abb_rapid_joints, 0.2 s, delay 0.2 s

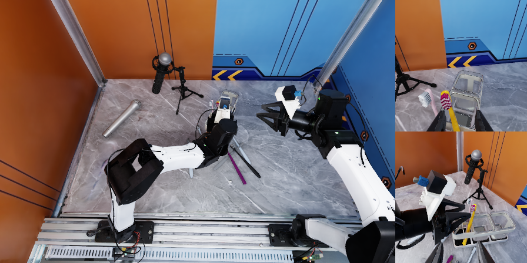R joints 2 69 57 -14 -54 -22, 328 -158 299, 50 82 -27, 86 -51 0, 34. L joints -53 110 67 29 -45 -10, 406 -40 203, 98 -12 -17, -12 -99 0, 30. Camera -98 44 849, 53 1 -85, 2 -100 0
T_ROB_R: MoveAbsJ [2.2,69.3,56.8,-14.3,-54.0,-22.1], vmax, fine, tool0;
T_ROB_R: g_MoveTo 34.4;
T_ROB_L: MoveAbsJ [-53.1,110.3,67.5,28.8,-45.1,-10.2], vmax, fine, tool0;
T_ROB_L: g_MoveTo 30.3;

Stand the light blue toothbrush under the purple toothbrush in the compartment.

T_ROB_R: g_MoveTo 34.0;
T_ROB_L: MoveAbsJ [-54.6,91.8,61.6,-8.8,-38.7,-19.9], vmax, fine, tool0;
T_ROB_L: g_MoveTo 30.8;
